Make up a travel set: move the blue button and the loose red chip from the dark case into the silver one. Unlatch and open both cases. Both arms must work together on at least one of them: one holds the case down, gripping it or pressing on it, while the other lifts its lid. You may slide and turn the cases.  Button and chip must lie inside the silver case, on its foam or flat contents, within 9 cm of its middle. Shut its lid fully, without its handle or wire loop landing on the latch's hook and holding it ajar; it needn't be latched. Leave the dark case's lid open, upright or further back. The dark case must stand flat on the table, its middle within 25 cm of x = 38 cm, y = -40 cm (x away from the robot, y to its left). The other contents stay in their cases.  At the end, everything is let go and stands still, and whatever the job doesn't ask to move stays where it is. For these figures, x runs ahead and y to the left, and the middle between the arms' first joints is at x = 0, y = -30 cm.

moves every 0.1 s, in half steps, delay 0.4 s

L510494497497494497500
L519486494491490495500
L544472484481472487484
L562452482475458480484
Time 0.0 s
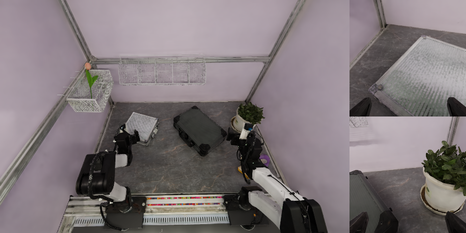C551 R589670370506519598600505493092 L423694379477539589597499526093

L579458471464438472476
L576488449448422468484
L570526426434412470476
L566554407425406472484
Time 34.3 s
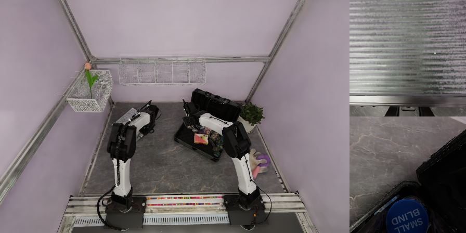C551 R526702411495581559594483531057 L446707389466592522558502582024

R501502496 L502496501
R501502498 L502496501
L502496501
L502496501
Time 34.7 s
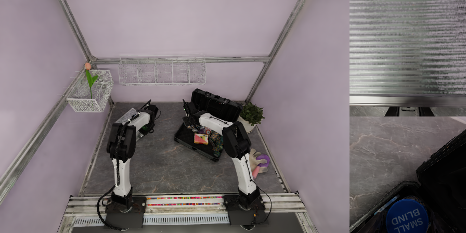C551 R526702411495581559594483531057 L446707388467592521558502581024

R503504499 L502496501
R501502498 L502496501
R501502498 L502496501
L504496501
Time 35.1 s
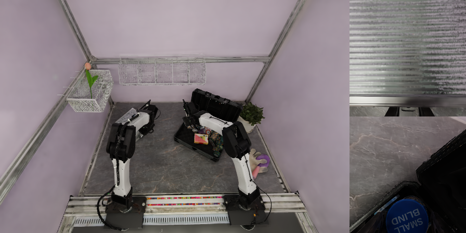C551 R526702411495581559594483531057 L446707388468592521558502581024

R503502499 L504496501
R501502498 L504496501
R501502498 L504498501
R501504496 L504498501505500504490
R503502499 L501498498507500509490
R501502498 L499498497515500518490
R501504498 L498500499520498527490
R501502496 L499500504526496535490
R503502499 L497500508530496539490
R501502498 L495500507534496542490
R501502498 L495500507533496544490
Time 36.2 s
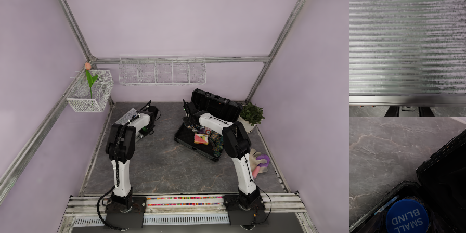C551 R526702411495581559594483531057 L446707387465591524560501580024

L495500509533496544490
R503504499 L494500511531496543490
L491500512530494541490
R501502498 L489500513529494538490
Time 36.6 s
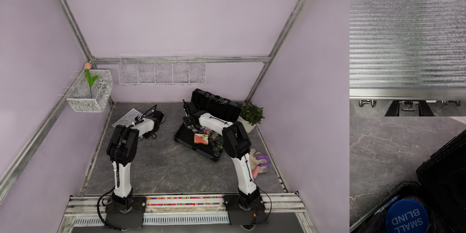C551 R526702411495581559594483531057 L447708386452580535560501580024

R501502498 L486500514526494535490
L486500514524494532490
L486500514519494528490
R501504498 L486500514517494523490
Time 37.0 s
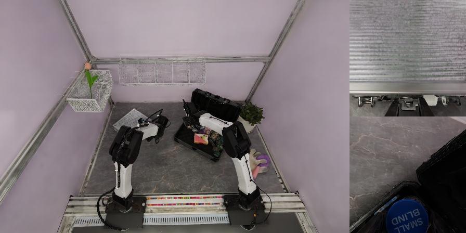C551 R526702411495581559594483531057 L448708386442569543560501580024

L486500514514494520490
L487500512512494519490
L487500512512494519490
R501502498 L486498510511494517490
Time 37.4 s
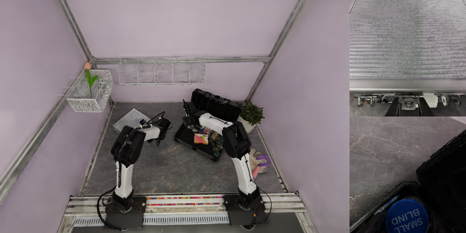C551 R526702411495581559594483531057 L448708386438562547561500580024

R501502498 L486498508506496513490
R501502498 L490496505504496508490
L493496502
R501502498 L494496500
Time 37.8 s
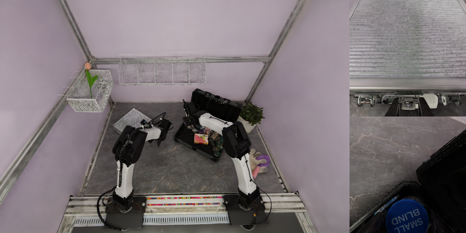C551 R526702411495581559594483531057 L448708387435558549560500580024

R501502498 L494496500
R501502498 L494496498
R503502499 L494496498
R503502499 L494496498
